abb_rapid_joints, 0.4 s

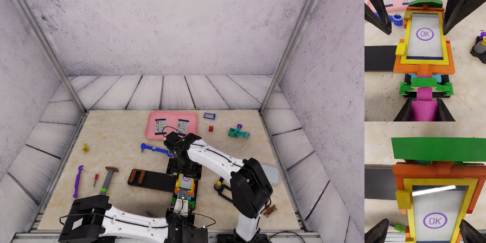R joints 44 101 81 -68 -3 52, 242 -72 112, 1 6 -100, -16 -98 -6, 88. L joints -91 110 73 -47 -53 -79, 123 -65 95, 79 -10 -60, -16 -99 -4, 28. Camera -133 -67 892, 66 0 -75, 0 -100 0
T_ROB_R: MoveAbsJ [43.7,101.2,81.3,-68.3,-3.0,52.2], vmax, fine, tool0;
T_ROB_R: g_MoveTo 88.4;
T_ROB_L: MoveAbsJ [-91.5,109.7,72.8,-47.0,-52.8,-79.3], vmax, fine, tool0;
T_ROB_L: g_MoveTo 28.0;

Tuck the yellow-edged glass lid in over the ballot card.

T_ROB_R: MoveAbsJ [44.1,102.0,81.9,-69.0,-2.5,52.7], vmax, fine, tool0;
T_ROB_R: g_MoveTo 89.3;
T_ROB_L: g_MoveTo 23.0;
